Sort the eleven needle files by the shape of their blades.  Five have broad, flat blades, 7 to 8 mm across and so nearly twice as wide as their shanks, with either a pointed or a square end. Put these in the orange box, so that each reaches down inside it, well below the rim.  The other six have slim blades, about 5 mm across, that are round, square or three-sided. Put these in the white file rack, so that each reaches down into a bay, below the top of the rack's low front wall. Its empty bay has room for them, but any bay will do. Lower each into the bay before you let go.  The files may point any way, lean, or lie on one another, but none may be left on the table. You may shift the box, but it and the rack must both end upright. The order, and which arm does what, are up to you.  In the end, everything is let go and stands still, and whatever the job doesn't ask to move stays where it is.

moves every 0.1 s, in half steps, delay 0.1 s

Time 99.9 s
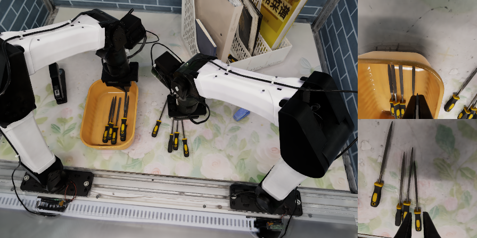C564 R501660330497600509600503508016 L454660355501600502600499503006

R499512468477508492500 L473462513520504498495
R502512476483506494500 L477460514518504498495
R506510483489504495500 L481462514518504498495
R509510489494504497500 L481462512516502496495
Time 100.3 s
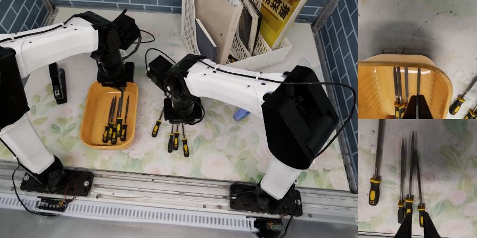C564 R499663328499600501600501505016 L451660355501600505600499502006

R509512491496502496500 L479462510516502496495
R509516491 L481460510516502496495
R511520489496502496500 L483460512516502498495
R511518489496502496500 L487460511514502499495
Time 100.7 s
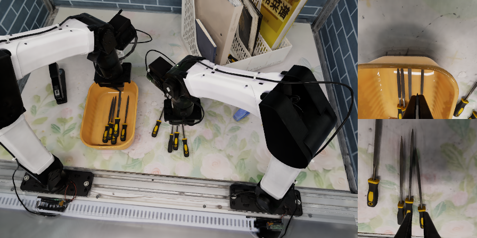C564 R499665328499600501600501505016 L449661356501600507600498501006

R509510491496502496500 L489460509514500499495
R509506491 L489460507512500499495
R509504491 L489460507512500499495
R509502491 L491460507512500499495
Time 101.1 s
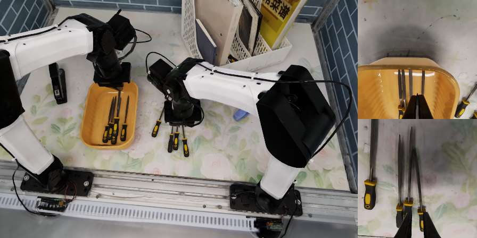C564 R499666328499600501600501504016 L449661356501600508600499501006

R511502491496502496500 L491460507512500497495
R509502491 L492464505510500497495
R509502493 L494476503
R507502493 L496492500
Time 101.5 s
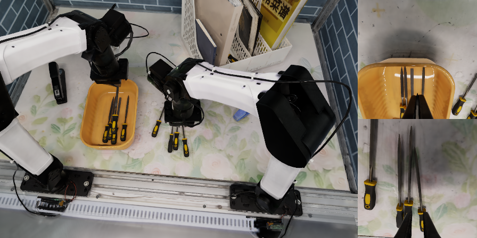C564 R499666327499600500600501504016 L448656357503599514600497501006

R508500495
R506500497
hold
L502500504
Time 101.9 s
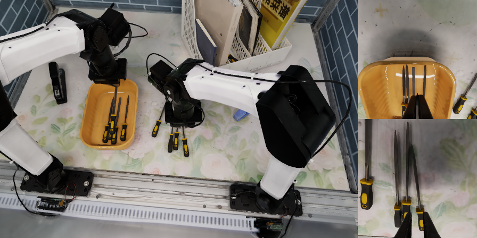C564 R500666327500600499600500504016 L448656356502599513600498501006

L502500504
L504500504
hold
hold
hold
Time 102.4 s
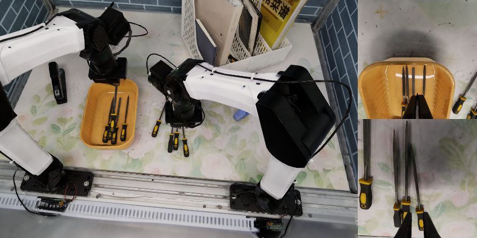C564 R500666326500600499600500504016 L448655357503599514600497501006

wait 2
R503504510496490500500 L502510500
R508510519492482499500 L502516500
R506514520494484499500 L502522500
R500514516496488500500 L500528498
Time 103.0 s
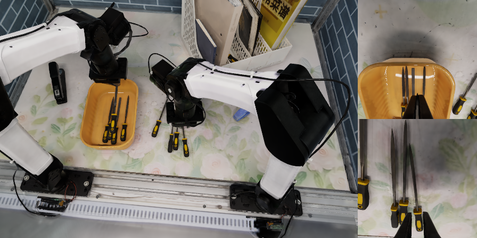C564 R502668328501600496600499507016 L448656358503599514600497501006

R493516509500490502500 L497534494
R489522507502494504500 L497540492
R490528505 L497542492
R492532503 L497542494
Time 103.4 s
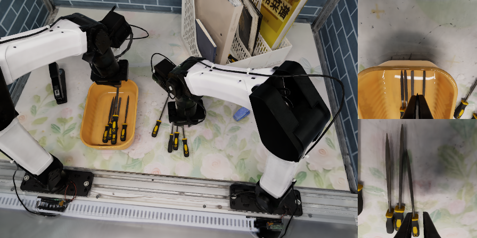C564 R503670328501600496600499509016 L448660358503599514600497501006

R490528505 L497542494
R489524507 L500538496
R489518507 L499530494
R491516507 L497528494
